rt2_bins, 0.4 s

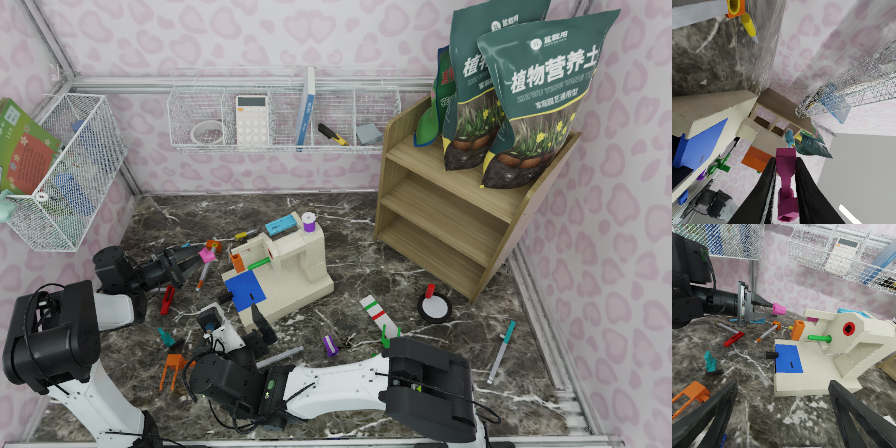R 219 154 177, 90 35 -26, 40 -90 19, 94. L 412 266 144, 62 -78 -9, 45 26 86, 17. Camera -122 -55 879, 64 0 -77, -1 -100 -1

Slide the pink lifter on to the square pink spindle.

0 128 128 128 128 128 128 0 139 115 125 129 119 114 255
